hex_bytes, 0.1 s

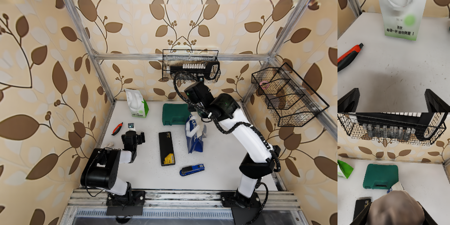R 135 481 475, 3 56 83, 100 -7 0, 56. L -236 815 486, -14 51 85, 99 2 15, 94. Camera 888, 0 77 64, 100 1 0

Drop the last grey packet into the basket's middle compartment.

88095D83F763863850D58800800800800800800000
